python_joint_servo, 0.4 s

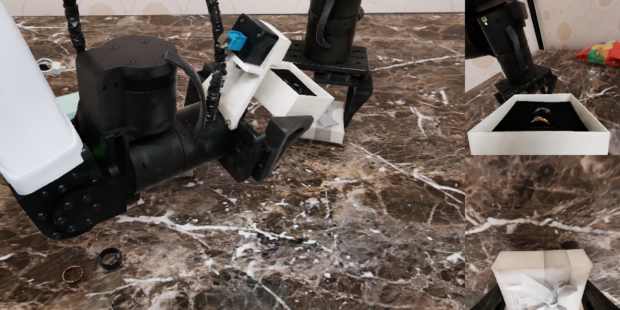R joints 27 127 100 -63 -2 38, 374 -104 28, -3 4 -100, -18 -98 -3, 75. L joints -53 108 28 73 -2 12, 274 -41 111, 64 -76 -12, -76 -60 -22, 69. Camera -146 9 397, 76 0 -65, 0 -100 -1
right.servo_j([0.475, 2.224, 1.750, -1.103, -0.036, 0.655])
right.gripper.move(0.075)
left.servo_j([-0.933, 1.889, 0.482, 1.278, -0.041, 0.216])
left.gripper.move(0.069)

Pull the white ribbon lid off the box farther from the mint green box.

right.servo_j([0.474, 2.251, 1.754, -1.094, -0.002, 0.667])
right.gripper.move(0.071)
left.gripper.move(0.065)
